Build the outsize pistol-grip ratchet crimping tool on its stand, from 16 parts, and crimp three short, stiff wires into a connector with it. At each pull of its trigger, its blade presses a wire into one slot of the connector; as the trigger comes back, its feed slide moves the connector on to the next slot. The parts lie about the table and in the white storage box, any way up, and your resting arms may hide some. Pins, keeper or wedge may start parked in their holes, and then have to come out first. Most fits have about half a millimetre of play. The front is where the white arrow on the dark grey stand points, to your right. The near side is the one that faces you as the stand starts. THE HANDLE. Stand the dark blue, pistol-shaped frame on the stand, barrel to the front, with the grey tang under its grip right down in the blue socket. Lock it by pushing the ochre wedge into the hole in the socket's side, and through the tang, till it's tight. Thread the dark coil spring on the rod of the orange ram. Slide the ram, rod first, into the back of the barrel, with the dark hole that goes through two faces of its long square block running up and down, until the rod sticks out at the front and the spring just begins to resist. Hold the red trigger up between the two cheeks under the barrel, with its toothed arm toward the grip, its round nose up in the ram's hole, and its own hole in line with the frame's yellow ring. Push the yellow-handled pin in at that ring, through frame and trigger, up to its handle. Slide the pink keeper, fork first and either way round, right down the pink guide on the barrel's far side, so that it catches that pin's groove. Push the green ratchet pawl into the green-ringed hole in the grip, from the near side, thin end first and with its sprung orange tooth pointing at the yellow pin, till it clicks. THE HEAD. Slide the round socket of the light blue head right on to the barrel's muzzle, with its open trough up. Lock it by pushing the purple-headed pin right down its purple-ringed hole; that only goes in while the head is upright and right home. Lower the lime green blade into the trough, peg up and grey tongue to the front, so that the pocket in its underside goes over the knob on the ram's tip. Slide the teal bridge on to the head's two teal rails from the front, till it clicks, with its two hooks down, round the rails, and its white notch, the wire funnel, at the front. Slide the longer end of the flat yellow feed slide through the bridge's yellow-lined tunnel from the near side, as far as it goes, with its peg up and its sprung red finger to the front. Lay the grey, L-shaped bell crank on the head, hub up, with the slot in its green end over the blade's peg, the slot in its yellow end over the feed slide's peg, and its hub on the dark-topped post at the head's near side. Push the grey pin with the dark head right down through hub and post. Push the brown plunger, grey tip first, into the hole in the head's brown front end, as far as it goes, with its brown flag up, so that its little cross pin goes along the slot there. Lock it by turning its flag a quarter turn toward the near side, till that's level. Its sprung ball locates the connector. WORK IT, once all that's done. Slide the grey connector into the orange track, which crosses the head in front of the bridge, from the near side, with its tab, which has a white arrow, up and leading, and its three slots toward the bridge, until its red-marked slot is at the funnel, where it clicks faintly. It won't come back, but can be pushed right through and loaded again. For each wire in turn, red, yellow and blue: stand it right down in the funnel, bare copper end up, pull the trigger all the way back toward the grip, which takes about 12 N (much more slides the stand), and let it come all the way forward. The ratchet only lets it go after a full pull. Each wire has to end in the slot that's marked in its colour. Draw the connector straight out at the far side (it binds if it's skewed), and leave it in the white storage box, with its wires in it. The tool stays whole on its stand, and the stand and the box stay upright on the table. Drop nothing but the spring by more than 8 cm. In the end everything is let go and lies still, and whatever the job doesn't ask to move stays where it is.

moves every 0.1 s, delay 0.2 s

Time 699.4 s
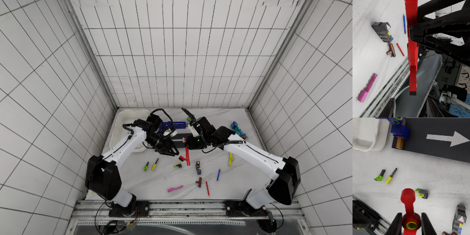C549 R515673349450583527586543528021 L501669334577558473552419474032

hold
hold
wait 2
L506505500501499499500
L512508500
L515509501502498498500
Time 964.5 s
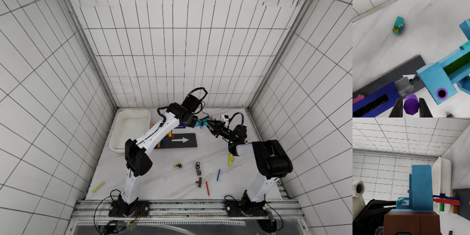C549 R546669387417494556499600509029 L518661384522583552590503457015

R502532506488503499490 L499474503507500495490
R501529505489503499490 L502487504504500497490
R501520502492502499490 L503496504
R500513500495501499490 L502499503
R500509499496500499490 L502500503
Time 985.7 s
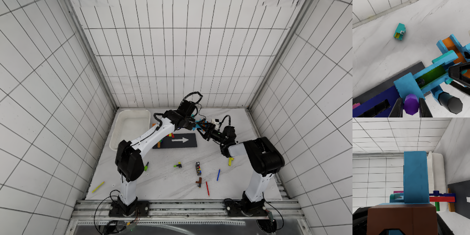C549 R535678388418501557500600498048 L517667385527577558591500458015

L499503500
L499503500
L499503500
L499503500
L499503500
L499503500
L499503500
L499503500
L499503500
L499503500
L499503500
L499503500
L500502499
L502501499
L501501499500500500518
L501501499500500500518
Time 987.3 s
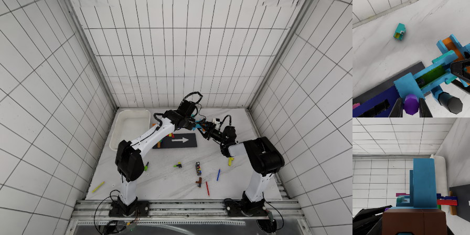C549 R535677388418500558499600499048 L517667385527577558591500458015

L501501499500501500515
L500490498
L500487498
L500487498
L500487498
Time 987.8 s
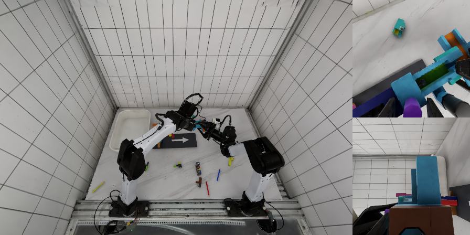C549 R535677388418500558499600499048 L517670385525579556591501458032

L500488498
L500488498
L500488498
L500488498
L500489499
L500491499
L501494500
L501498500
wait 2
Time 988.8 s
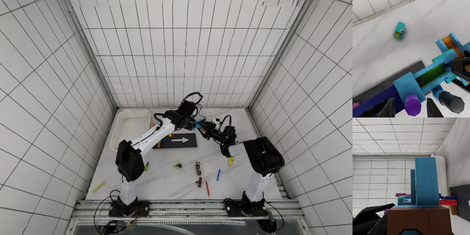C549 R535678388418500558499600499048 L517668385526578557591501457032

R507500494 L495490491499500501500
R513499488501499500500 L489481480
R514499486 L487478477
R515497483 L478486473496499501500
R513492482503499500500 L472504471492498503500
R515491482503499500500 L466522469488498505500
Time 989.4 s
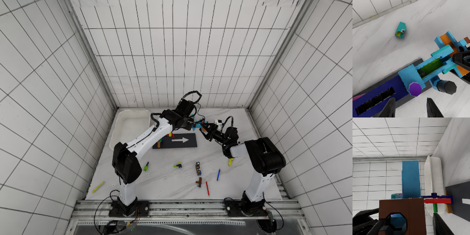C549 R539680387419502559500600496048 L514660381528576558590500457032

R510491485503499501500 L465530470487498506500
R504492489503499501500 L463529473487497505500
R500494491503498501500 L463526475487497504500
R499495492503499500500 L464525475487497504500
R499495492 L464527474487497505500
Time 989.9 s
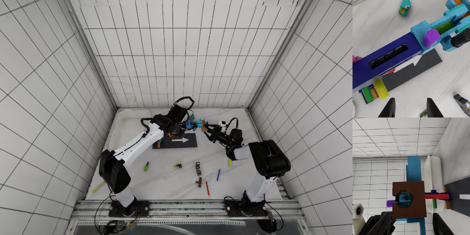C549 R543679384419502559500600497048 L501668369522585549591500458032

R500496493 L464529473487498506500
R499495495 L474522480490499505500
R499494497 L474522481489499505500
R499496498 L472523481489498505500
L465529476486498506500
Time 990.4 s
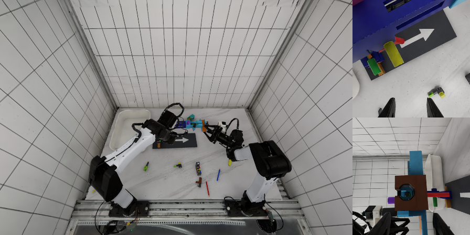C549 R544678383419500559499600499048 L489676361517591538592499461032

L462531474485498507500
L464531475485498506500
L465532475484498507500
L465533476484498507500
L466534477483498507500
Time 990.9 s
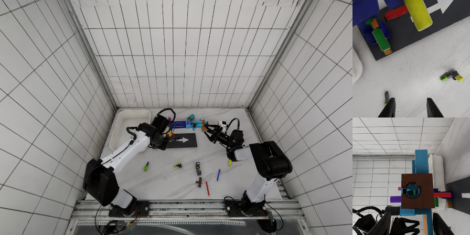C549 R544677383419500559499600499048 L477685354510596526593500464032

L466535477483498507500
L467536478482498507500
L469537479481498508500
L472536481481498508500
L478531483483498507500
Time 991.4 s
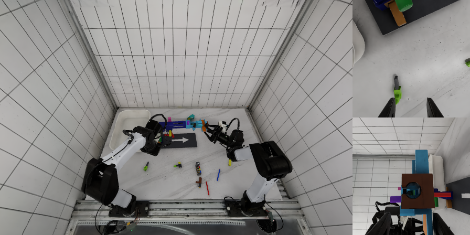C549 R544677383419500559500600500048 L465696348503599511595501468032

L481527485484498506500
L484524487485498506500
L485524488485498505500
L486521488486498505500
L487518488488498505500
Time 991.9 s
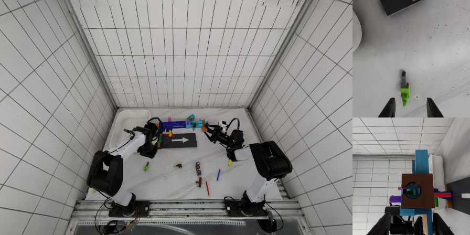C549 R544677383419500559500600500048 L459706347498600498595501470032

L489516488489498505500
L489515488489498505500
L489516488488498504500
L488516488488498504500
L489512489490499504500
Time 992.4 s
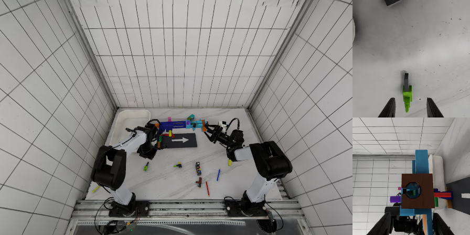C549 R544677383419500559500600499048 L457709346496600492596501472032

L492509489491499504500
L493507490492499503500
L493507490493499503500
L493506490493499503500
L493506490493499503500
L494506490493499503500
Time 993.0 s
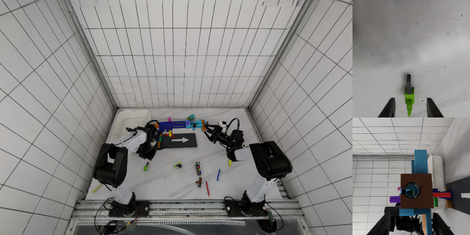C549 R544678383419500559500600499048 L457711346496599490596501472032

L495503492495499503500
L497501495497500502500
L498499497
hold
hold
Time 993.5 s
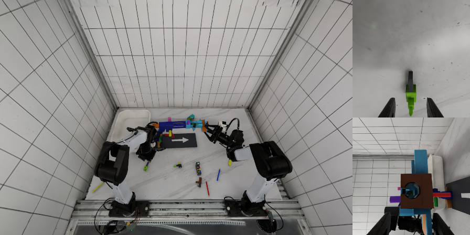C549 R544678383419500559500600499048 L455712343493599484596502472032

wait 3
L501511503501499498500
L502521505502499497500
L501529501501499498500
L501530498499500498500
L502521500
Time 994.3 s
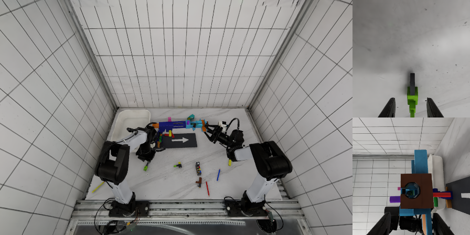C549 R544678383419500559500600499048 L454716343493598483596502473032

L503512503
L503505504502500498500
L503504503
L503503501
L503503501501500498469
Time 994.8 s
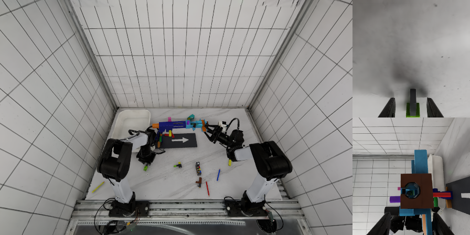C549 R544678383419500559500600499048 L454721342493598483596502473032

L502503500501501498469
L502502499500500499489
L502502499
L502502499
L502502499
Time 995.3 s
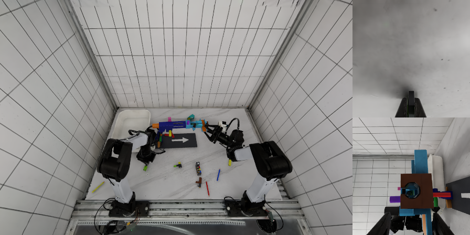C549 R544678383419500559500600499048 L454721343493598483596502473006

L502487499
L502472498
L502472498
L502474501
L501481502
L501486501
L501487502
L501487503
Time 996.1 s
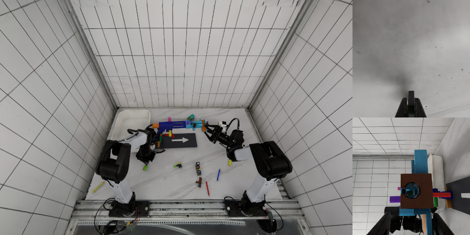C549 R544678383419500559500600499048 L454717342494598482596501473006

L501488503
L501492502
L500496500
hold
hold
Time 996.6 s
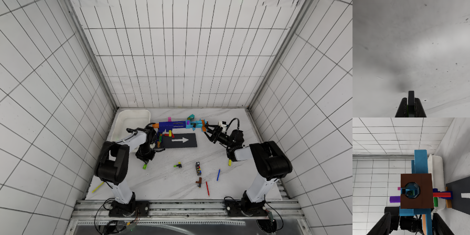C549 R544678383419500559500600499048 L454714342494598483596501473006

hold
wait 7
L500493500500509500496
L500486499499517501496
L501482499500525501496
L502481498500529501496
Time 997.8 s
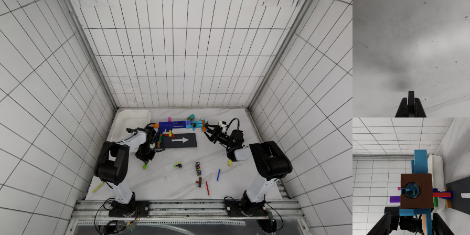C549 R544678383419500559500600499048 L455713343494598483595500469006

L501485496499531502496
L500489496498531503496
L500496497498531503496
L500500498498531503496
L501506500499529502496
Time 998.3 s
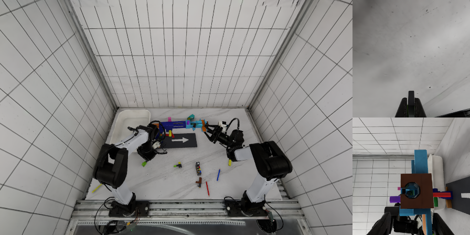C549 R544678383419500559500600499048 L457707343489599488579501439006

L502512502500528502496
L501521502500522502496
L500527500500516502496
L499529500499511502496
L499528500499508502496
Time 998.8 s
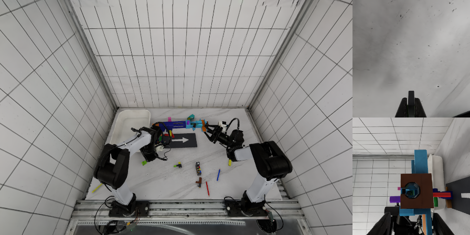C549 R544678383419500559500600499048 L458711344484599493557503418006

L499523500499506501496
L498521497498505501496
L497519496497503502496
L496519494496502502496
L495520492495502502496
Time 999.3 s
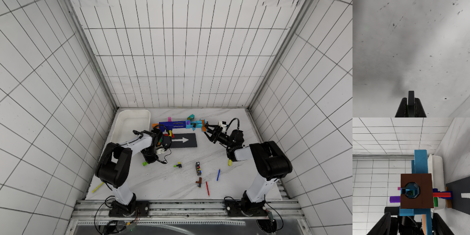C549 R544678383419500559500600499048 L458715345484599495553504416006

L494520491495502502496
L495519491495502502496
L495516492496502502496
L496514493496501502496
L496512493497501502496
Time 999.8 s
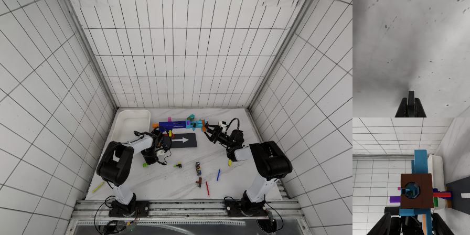C549 R544678383419500559500600499048 L458718344484598493553503415006

L496511493496501502496
L496511493496501502496
L496511493496501502496
L496509493497501502517
L497505496498501501517
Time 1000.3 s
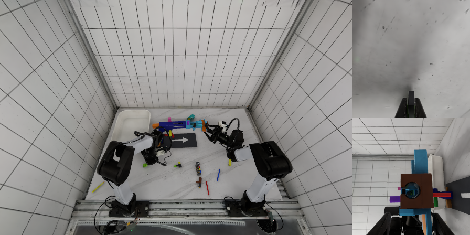C549 R544678383419500559500600499048 L458720343483598491552502415007

L499502499500501501513
hold
hold
hold
hold
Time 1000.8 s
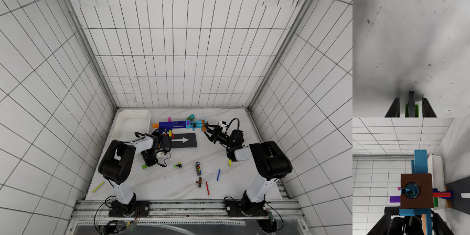C549 R544678383419500559500600499048 L457721342482598491552502415021

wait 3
R504502499506501495500 L500488496498500500500
R509503498513502490500 L500476492496500501500
R512504496519502486500 L502466497498500500500
R515502496524503483500 L506458505502500498500
R513498497525503483500 L497454509508495496500
R510496496525502483500 L486453508512490495500
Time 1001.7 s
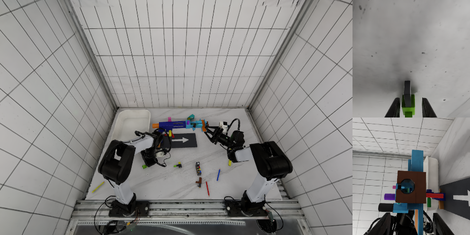C549 R547681382420502561512599512048 L457715342481598489551501414021

R507494497522501486500 L482459505512489495500
R507492497523501486500 L478459507513487495500
R506491497523501486500 L478459508514486494500
R505491496521501487500 L481464508513487494500
R504491496521500487500 L481460510515487493500
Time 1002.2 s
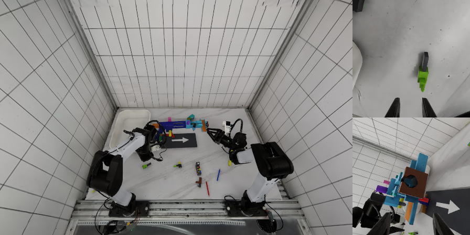C549 R549681380422502562528590533048 L449702345486599502562510422021

R503490496522500486500 L482457512516486493500
R503491497520500488500 L484460511515488493500
R502491497520500487500 L484458512517487492500
R502490497522500487500 L483457512518487492500
R502491497520500488500 L485460511516488492500
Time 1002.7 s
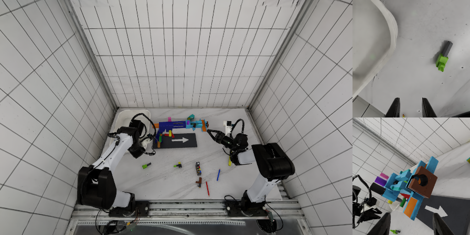C549 R550680379421501562539578549048 L441691347489598514573518434021

R502491496520501487500 L484456513518487492500
R502491496520501487500 L483455513519487491500
R501491497518501488500 L485458512517488492500
R499491497519500488500 L484455513519488492500
R497492497519499488500 L484453514520487492500
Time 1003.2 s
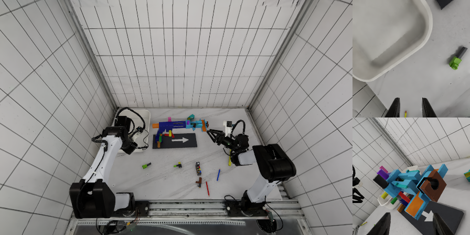C549 R550678378421498561550557565048 L432678350491595529584523452021

R496492497517499489500 L484456513519488492500
R495490496519499489500 L482453513520488493500
R494488496520499489500 L480451514521488494500
R493489496518498490500 L482453513520488495500
R491488495520498489500 L490461511517492497500
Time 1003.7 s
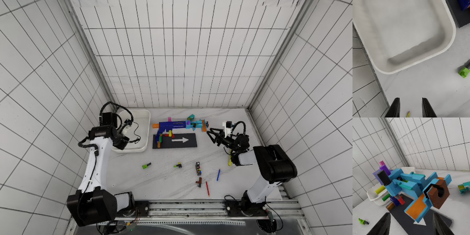C549 R550677378421497561555539574048 L424669353491591540592524468021

R490486495523498487500 L498471510513496497500
R487484495526497486500 L501477508511498498500
R486483496527497485500 L500478508510499498500
R485483497528497485500 L500479508510499499500
R484481498528497485500 L500479508510499499500
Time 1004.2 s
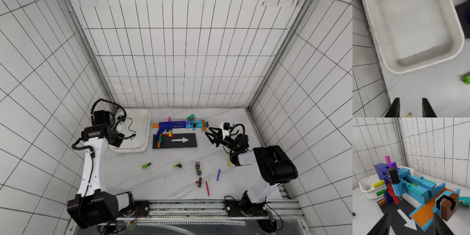C549 R546674376418495557557508582048 L421664354490589545594524474021

R482482498528496486500 L500481507509499499500
R481483498527496486500 L500486505507499499500
R481485498527496486500 L500493503504499500500
R480486498526496486500
R479486498526496486500
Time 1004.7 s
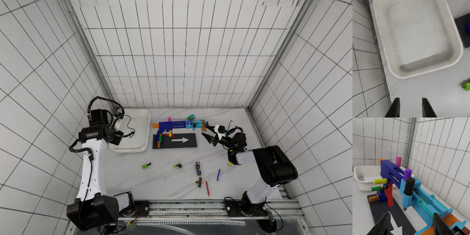C549 R540670374414492551551475582048 L421659355490584553594525478021

R478485498526496487500 L500502500
R476486497526496487500 L500502499
R475487497525495487500 L500502499
R471489497525494487500 L500502499
R468489497524492487500 L500502499
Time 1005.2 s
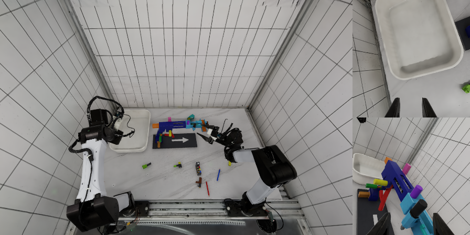C549 R531666373410491542539443572048 L421658356490584553594525478021

R462492495523491487495 L500502499
R458496495521489487495 L500502499
R455503493515488488495 L500502499
R454509494509487488500 L500502499
R463514496503489490500 L500502499
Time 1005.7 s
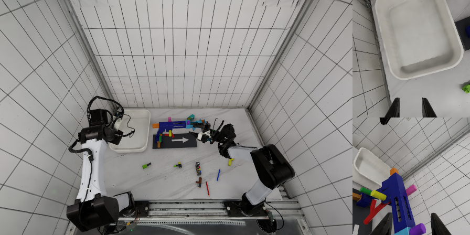C549 R515659369404493525520417553042 L421658356490584553594525478021

R463519495497489490500 L499502499
R462523494492489490500 L499502499
R459524493489488489500 L500502499
R457525490486487489500 L500502499
R458526488485487489500 L500502499
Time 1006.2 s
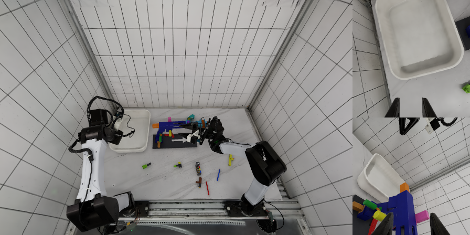C549 R499662366401503511504417555042 L421659356490584553594525479021

R460526487484487489500
R461528484483487488494
R462528482482487487494
R468526483483489488500
R469528481482490488500
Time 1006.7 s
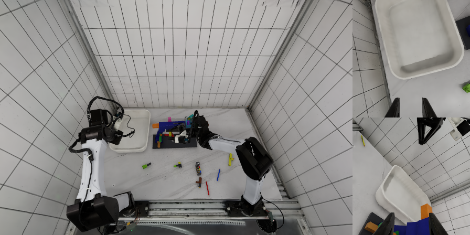C549 R485668362401513495487425565036 L421659356490584553594525478021

R469531480480490486500
R474527483482492488500
R474529481480492487500
R474532478478492485500
R479527483481494487500
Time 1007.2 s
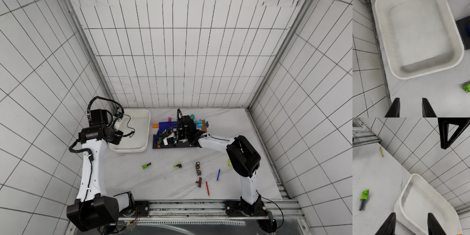C549 R473674355404523481471438573036 L421659355490584553594525478021

R479531479479494485500
R479534477477494483500
R484527483481495487500
R484533479480495484500
R484537477479496482500
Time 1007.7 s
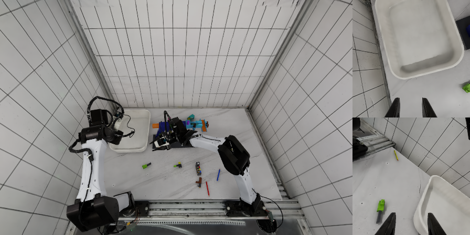C549 R463682349410531470459457580036 L421659355490584553594525478021

R485530481482497485500
R486536479482498484500
R489538482483499483500
R487537486485500483500
R492530489488500486500
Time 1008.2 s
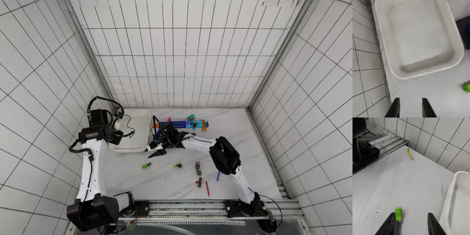C549 R458692343416538461451478584036 L421659355490584553594525478021

R495528490491501488500
R495526492493501489500
R493525495494501490500
R493525494494501491500
R495524494494501492500
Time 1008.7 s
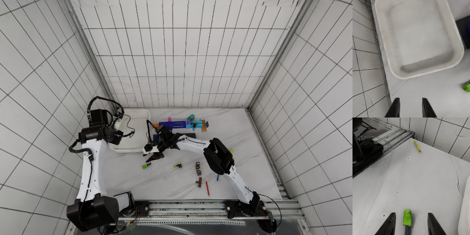C549 R454699341421544458449489585036 L421659355490584553594525478021

R497522494494501492500
R496519495495501493500
R495518495496501493500
R495519494496501493500
R496517494496500494500
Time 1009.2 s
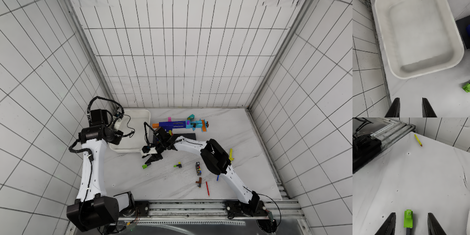C549 R453703340422547458449494586036 L421659355490584553594525478021

R498515495496500495500
R500513496496500495500
R500512496496500496500
R500511496496500496500
R500511497496500496500
